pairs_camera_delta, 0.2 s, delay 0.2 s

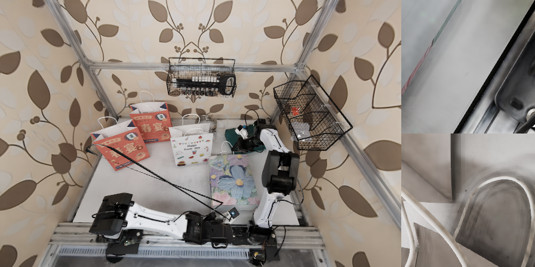R 184 89 916, -63 36 68, 77 21 60, 3. L 96 390 710, 50 27 82, 52 67 -54, 0. Camera 891, 0 -63 -77

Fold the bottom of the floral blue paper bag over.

R: position x=+1 y=+1 z=+0 rotation rx=+0.0 ry=+0.3 rz=+0.0 grip=-3 | L: position x=+13 y=-2 z=+5 rotation rx=+0.3 ry=+0.5 rz=+0.0
